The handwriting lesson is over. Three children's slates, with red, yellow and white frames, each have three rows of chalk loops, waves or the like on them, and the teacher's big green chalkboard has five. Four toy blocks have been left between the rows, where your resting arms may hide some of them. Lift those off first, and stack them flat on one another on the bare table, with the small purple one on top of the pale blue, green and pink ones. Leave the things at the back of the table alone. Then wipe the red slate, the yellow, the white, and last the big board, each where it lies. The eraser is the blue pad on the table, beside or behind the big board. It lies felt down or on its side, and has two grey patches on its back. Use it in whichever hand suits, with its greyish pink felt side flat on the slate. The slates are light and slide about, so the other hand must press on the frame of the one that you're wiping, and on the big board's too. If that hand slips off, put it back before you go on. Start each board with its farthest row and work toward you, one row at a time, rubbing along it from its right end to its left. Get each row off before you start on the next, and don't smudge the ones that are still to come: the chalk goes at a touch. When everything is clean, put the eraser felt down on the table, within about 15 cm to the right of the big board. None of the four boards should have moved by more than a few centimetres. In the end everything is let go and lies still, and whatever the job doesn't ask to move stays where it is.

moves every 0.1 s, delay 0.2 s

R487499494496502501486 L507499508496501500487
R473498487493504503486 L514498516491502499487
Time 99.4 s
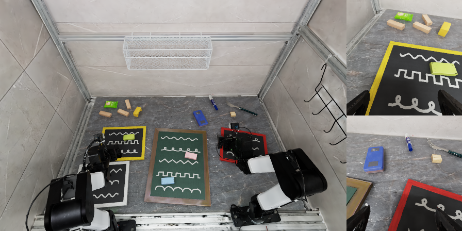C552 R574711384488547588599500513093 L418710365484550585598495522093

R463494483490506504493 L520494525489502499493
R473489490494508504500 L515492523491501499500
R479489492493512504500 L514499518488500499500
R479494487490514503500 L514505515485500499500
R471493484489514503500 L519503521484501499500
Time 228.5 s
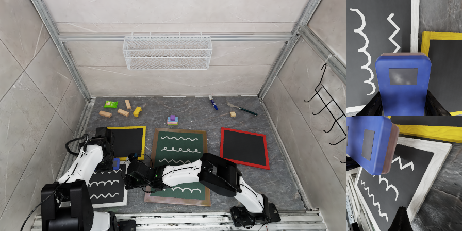C552 R444721326427566518566561543000 L423710339480597513491485599053

R503512499 L505510498497500499490
R502509499 L506511498496500499490
R502508499 L506508497
R502510499500500498500 L506508497
R503512499 L506508497498501500490
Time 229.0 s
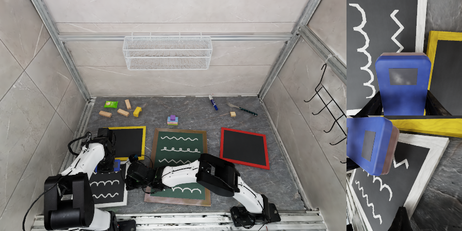C552 R444724326428567518567561543000 L423714339481598508490490599053

R504513499499500497500 L507510496496501499490
R504515499499500496500 L507512495495501499490
R505515499499500496500 L506509494496501499490
R505515499499500496500 L505505495
R505515499499500496500 L505503496
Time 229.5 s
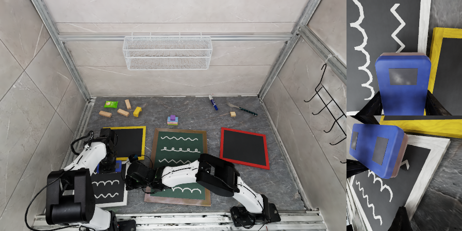C552 R444724326428567518567561543000 L424716339481598506490492599053

R505515499499500496500 L505503496
R505515499499500496500 L505503495
R505514499499500496500 L505503495
R505514499499500496500 L504503495
R506514498499500496500 L502502496
R506514498499500496500 L501501498
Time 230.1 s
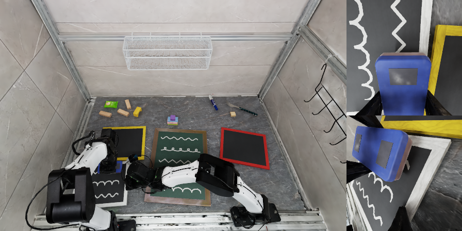C552 R443724326427566518567561543000 L425717339481598505491493599053

R506514498499500496500
R506514498499500495500
R506513498499500495500
R506513499499500495500
R506513499499500495500 L501510497496500500490
R506513498499500495500 L502521494493501499490
R506513498499500495500 L502524492491501499490
R506513498499500495500 L501521493492500499490
R506513498499500495500 L500514496495500500490
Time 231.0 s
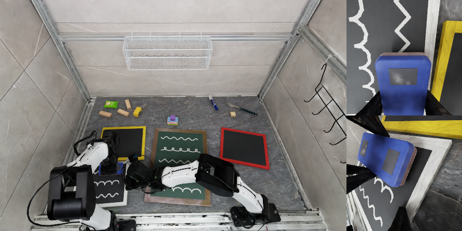C552 R443724326427566518566561543000 L426720338482598501491497600053

R506513498499500495500 L501516495494500500490
R506513498499500495500 L499511496496500500490
R506513498499500495500 L498505497498500500490
R506513498499500495500 L485505495
R506513498499500495500 L473505494
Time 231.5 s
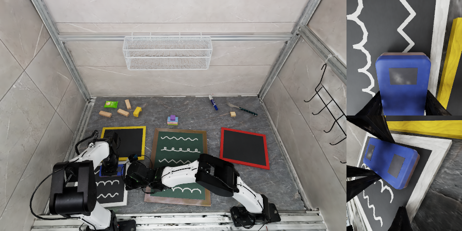C552 R443724326427566518566561543000 L426722337482598499491499600053

R506513498499500495500 L463505493
R506513498499500495500 L455504493498502503490
R506513498499500495500 L455503494498503504490
R506513498499500495500 L456503495498504504490
R506513498499500495500 L459501497498505503490
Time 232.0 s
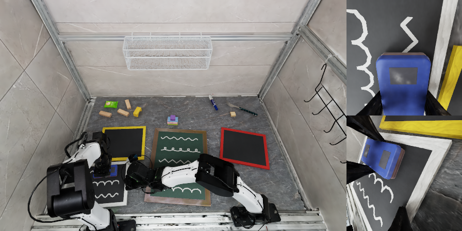C552 R443724326427566518566561543000 L415722336486599499488499599052

R506513498499500495500 L461498498499504504490
R506513498499500495500 L471506498496504504490
R507513498499500495500 L482514497494503503490
R507513498499500495500 L488513498494503503490
R506513498499500495500 L488513498495503503490
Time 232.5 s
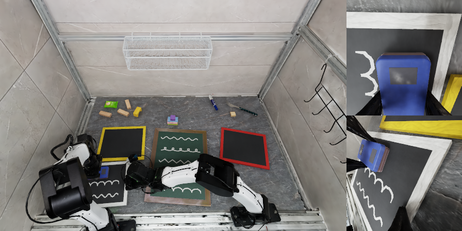C552 R443724326427566518566561543000 L408723334489599499489500599053

R506513498499500495500 L488500502500502507490
R507513498499500495500 L488487506504502510490
R507513498499500495500 L498470510510502511490
R507513498499500495500 L508453514516501512490
R506513498499500495500 L521459503514500509490
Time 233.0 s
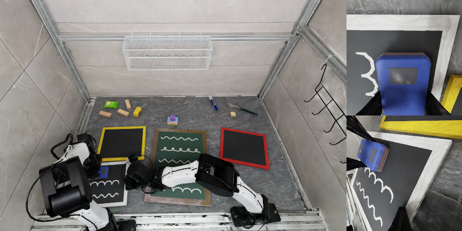C552 R443724326427566518566561543000 L407721335486599500490499600053

R506513498499500495500 L527476488508499505490
R506513498499500495500 L529495473500497501490
R507513498499500495500 L518502476497496501490
R507513498499500495500 L514501481498496501490
R506513498499500495500 L511500485499496502490
